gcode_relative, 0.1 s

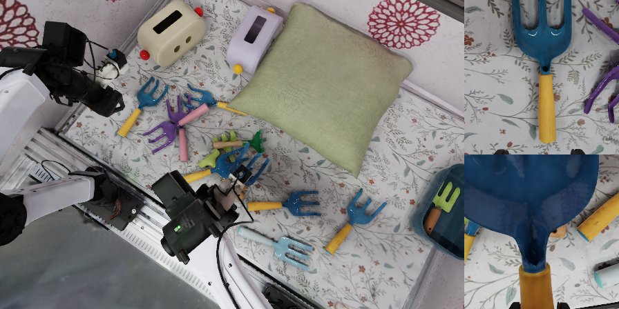R 156 15 133, 31 -6 -95, -16 -99 1, 22. L 221 399 132, 19 -1 -98, -3 -100 0, 40. Camera 159 -10 756, 17 11 -98, 53 -85 0

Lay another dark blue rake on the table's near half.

T1 G91 G1 X4.6 Y-4.7 Z1.1 A0.6 B0.2 C-0.3 S0.0
T2 G91 G1 X0.7 Y-6.0 Z0.9 A0.1 B-0.1 C-0.7 S40.6
